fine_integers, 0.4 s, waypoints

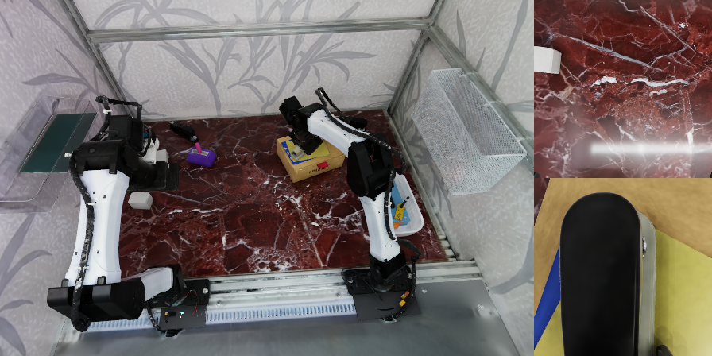R 466 -144 103, 39 -23 -89, -76 -63 -16, 36. L 222 304 268, 38 0 -92, -1 -100 -1, 93. Camera -199 32 872, 57 -2 -82, -6 -100 -2
46558,-14436,10269,27088,-13311,7147,3607,22235,30431,26818,-30771,104,-6130,9340

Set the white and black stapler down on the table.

46552,-14440,10269,27094,-13319,7167,0,22225,30431,26811,-30773,103,-6117,9340
